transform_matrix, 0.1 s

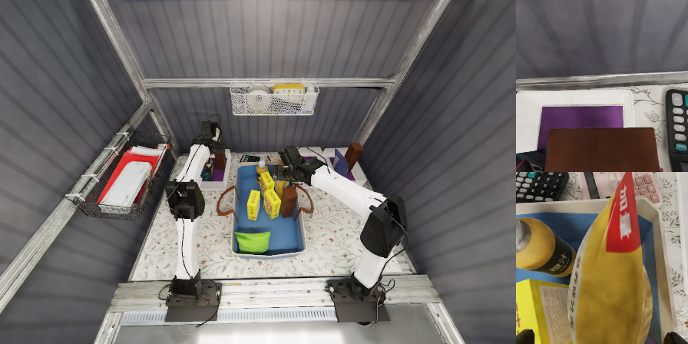R 437 -66 184, 61 11 -79, 3 -99 -13, 82. L 641 268 174, 71 -1 -70, -3 -100 -3, 42. Camera -50 61 797, 63 -1 -77, -2 -100 -1
right matrix: 0.793 0.026 0.608 0.437 -0.056 -0.992 0.115 -0.066 0.606 -0.125 -0.785 0.184; gripper: 0.082
left matrix: 0.702 -0.035 0.711 0.641 -0.044 -0.999 -0.005 0.268 0.711 -0.028 -0.703 0.174; gripper: 0.042

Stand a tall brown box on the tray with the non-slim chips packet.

right matrix: 0.810 0.030 0.586 0.440 -0.034 -0.995 0.099 -0.068 0.585 -0.100 -0.805 0.160
left matrix: 0.705 -0.035 0.709 0.645 -0.037 -0.999 -0.012 0.266 0.708 -0.018 -0.705 0.168; gripper: 0.034
